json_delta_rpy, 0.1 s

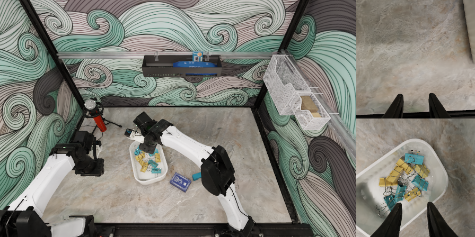R 346 92 156, 32 35 -88, 93 -31 21, 32. L 224 297 130, 18 -3 -98, -2 -100 2, 36. Camera -134 -60 893, 66 0 -75, 0 -100 0

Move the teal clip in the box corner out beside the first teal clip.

{"right": {"position": {"x": 5.0, "y": 13.6, "z": -0.2}, "rotation": {"roll": 1.0, "pitch": -0.8, "yaw": 0.3}}, "left": {"grip": 0.39}}
